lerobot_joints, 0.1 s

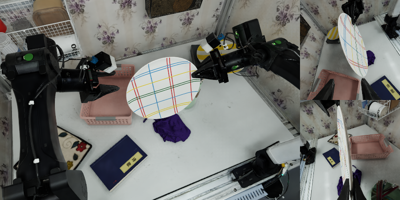R joints 3 81 75 -46 -60 -37, 308 -135 290, 25 89 -38, 93 -33 -14, 4. L joints -6 103 117 -88 59 89, 328 130 341, 9 -86 -50, -96 7 -29, 42. Camera -50 161 779, 53 -20 -83, -36 -93 0
{"right_j1.pos": 2.7, "right_j2.pos": 81.4, "right_j3.pos": 75.2, "right_j4.pos": -45.5, "right_j5.pos": -59.5, "right_j6.pos": -37.3, "right_grip.pos": 5, "left_j1.pos": -5.8, "left_j2.pos": 103.1, "left_j3.pos": 117.2, "left_j4.pos": -88.0, "left_j5.pos": 59.1, "left_j6.pos": 89.3, "left_grip.pos": 48}

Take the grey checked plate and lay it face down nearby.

{"right_j1.pos": 2.7, "right_j2.pos": 81.4, "right_j3.pos": 75.2, "right_j4.pos": -45.5, "right_j5.pos": -59.5, "right_j6.pos": -37.2, "right_grip.pos": 0, "left_j1.pos": -6.0, "left_j2.pos": 103.0, "left_j3.pos": 116.8, "left_j4.pos": -87.6, "left_j5.pos": 58.8, "left_j6.pos": 87.5, "left_grip.pos": 48}
